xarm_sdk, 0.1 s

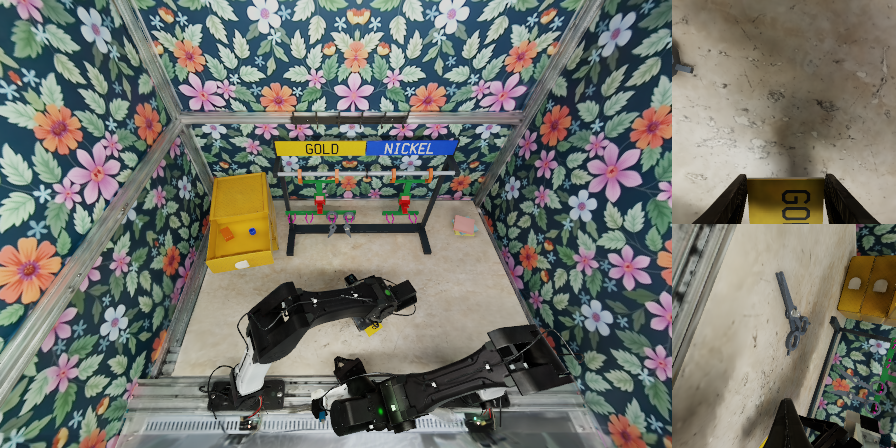R 61 55 102, 69 46 -56, 46 33 83, 0. L 201 -27 65, 29 8 -95, 49 -87 8, 51. Camera -117 68 886, 63 -1 -77, -1 -100 0
right.set_servo_cartesian([60.8, 54.9, 102.5, 124.3, 0.9, 124.2])
right.set_gripper_position(0)
left.set_servo_cartesian([201.4, -26.7, 64.6, 175.1, -17.0, 30.8])
left.set_gripper_position(488)

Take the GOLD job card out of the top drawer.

right.set_servo_cartesian([60.8, 54.9, 102.5, 124.3, 0.9, 124.1])
left.set_servo_cartesian([197.0, -61.5, 61.3, 176.7, -16.7, 31.2])
left.set_gripper_position(436)
